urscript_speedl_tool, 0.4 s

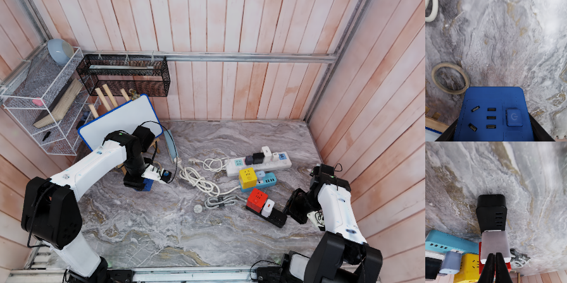R 274 768 314, -30 94 14, -54 -5 -84, 0. L -250 741 419, -4 100 7, -16 6 -98, 59. Camera 872, 1 77 64, 100 -1 0

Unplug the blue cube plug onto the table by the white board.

speedl(in_tool([0.005, 0.012, 0.005, -0.05, 0.02, 0.02]), a=5) # right
rq_move(254) # right
speedl(in_tool([-0.053, 0.020, 0.137, -0.04, -0.39, 0.07]), a=5) # left
rq_move(139) # left
